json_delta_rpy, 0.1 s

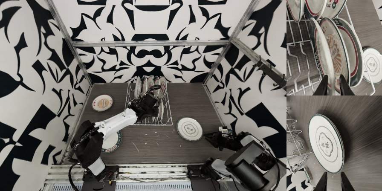R 185 -358 72, 53 48 -70, -51 -48 -72, 21. L 337 -22 153, 48 -46 -74, -29 -89 36, 18. Camera -53 68 803, 63 -1 -78, -1 -100 1

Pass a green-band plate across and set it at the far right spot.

{"right": {"grip": 0.24}, "left": {"position": {"x": 0.9, "y": 0.3, "z": 0.3}, "rotation": {"roll": 0.1, "pitch": -0.2, "yaw": 0.1}, "grip": 0.17}}
